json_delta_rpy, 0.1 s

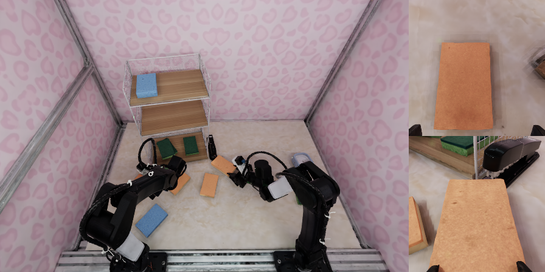R 383 -75 33, 58 70 -41, 77 -64 -1, 54. L 306 294 74, 38 58 -72, 86 -51 4, 87. Camera -113 57 894, 64 0 -77, -1 -100 -1

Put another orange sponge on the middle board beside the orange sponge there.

{"right": {"position": {"x": -0.5, "y": 0.1, "z": -0.6}, "grip": 0.15}, "left": {"rotation": {"roll": 0.0, "pitch": -0.2, "yaw": -0.2}, "grip": 0.94}}
